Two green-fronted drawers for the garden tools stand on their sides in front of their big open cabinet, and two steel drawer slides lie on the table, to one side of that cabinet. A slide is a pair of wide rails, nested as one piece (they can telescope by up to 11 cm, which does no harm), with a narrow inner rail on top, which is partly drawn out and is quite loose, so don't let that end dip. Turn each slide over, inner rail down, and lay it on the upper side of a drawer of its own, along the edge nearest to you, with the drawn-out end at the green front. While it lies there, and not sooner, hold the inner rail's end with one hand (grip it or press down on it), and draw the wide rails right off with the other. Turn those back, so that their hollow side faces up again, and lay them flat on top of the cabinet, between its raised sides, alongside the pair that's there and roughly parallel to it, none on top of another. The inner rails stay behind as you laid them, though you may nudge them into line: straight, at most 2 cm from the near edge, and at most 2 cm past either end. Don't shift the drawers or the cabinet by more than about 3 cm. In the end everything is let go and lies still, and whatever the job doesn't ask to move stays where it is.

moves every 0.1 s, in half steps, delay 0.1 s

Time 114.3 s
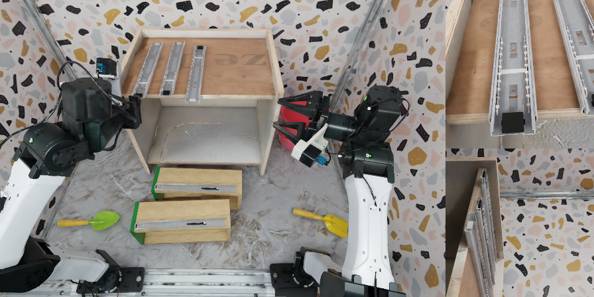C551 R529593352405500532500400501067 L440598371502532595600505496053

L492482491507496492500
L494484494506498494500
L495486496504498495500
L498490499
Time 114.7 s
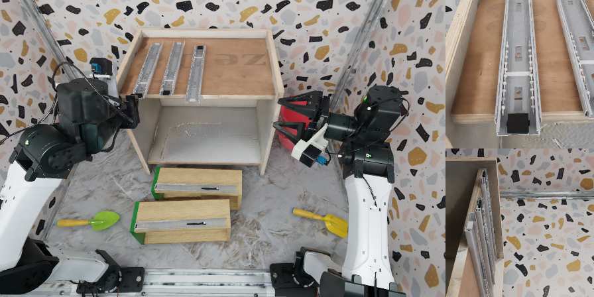C551 R529593352405500532500400501067 L439596370502530595600502498053

L501496503
L503502503
L504506506
L505506504
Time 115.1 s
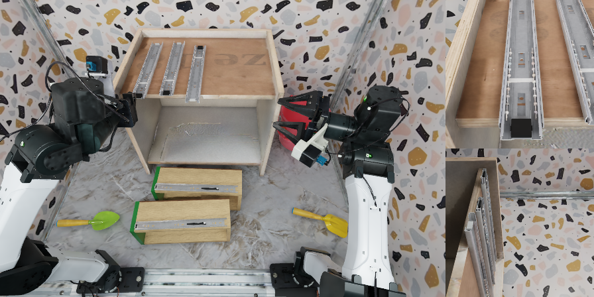C551 R529593352405500532500400501067 L438595369501529596600501498053

L505506504
L503504503
hold
hold
hold
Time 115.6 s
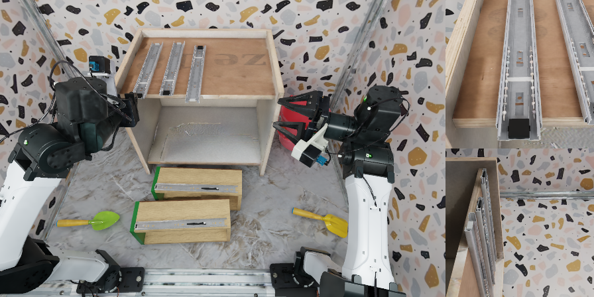C551 R529593352405500532500400501067 L439595370501529596600501498053

hold
hold
hold
hold
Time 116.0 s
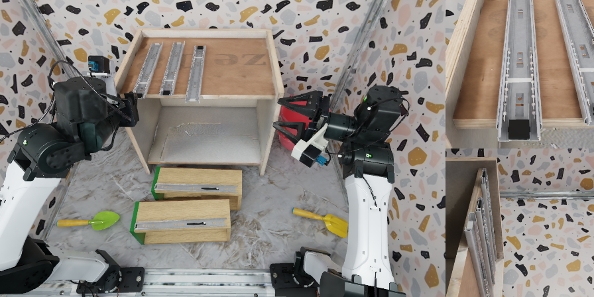C551 R529593352405500532500400501067 L439595370501529596600501498053

hold
hold
hold
hold
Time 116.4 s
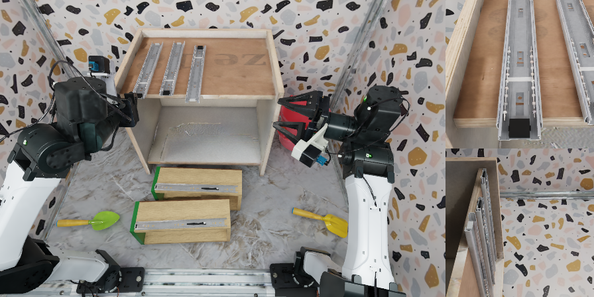C551 R529593352405500532500400501067 L439595370501529596600501498053

hold
hold
hold
hold
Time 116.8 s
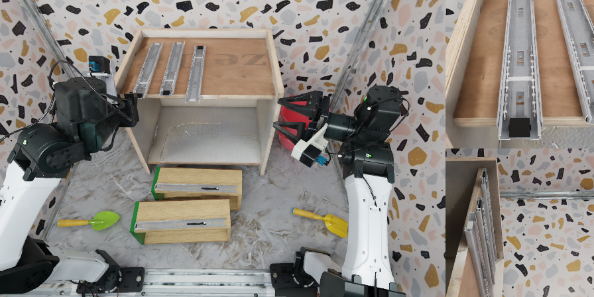C551 R529593352405500532500400501067 L438595370501529596600501498053

done
